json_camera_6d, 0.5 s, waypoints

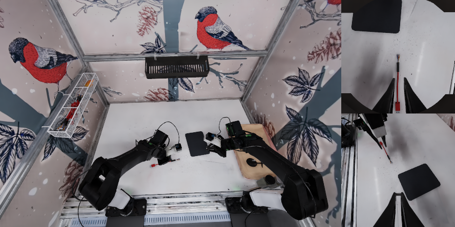R 210 196 804, -68 34 65, 24 -74 63, 12. L -7 258 844, 46 45 76, 24 76 -60, 19. Camera 891, -1 -64 -77
{"right": {"position": [0.210, 0.196, 0.804], "rotation": [-0.699, -0.578, -0.420, 0.235, -0.741, 0.628], "gripper": 0.012}, "left": {"position": [-0.007, 0.258, 0.844], "rotation": [0.852, -0.464, -0.243, 0.243, 0.761, -0.601], "gripper": 0.019}}

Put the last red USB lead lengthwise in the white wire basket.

{"right": {"position": [0.211, 0.196, 0.804], "rotation": [-0.699, -0.578, -0.420, 0.235, -0.741, 0.629], "gripper": 0.000}, "left": {"position": [-0.003, 0.269, 0.849], "rotation": [0.848, -0.465, -0.256, 0.223, 0.750, -0.623], "gripper": 0.020}}
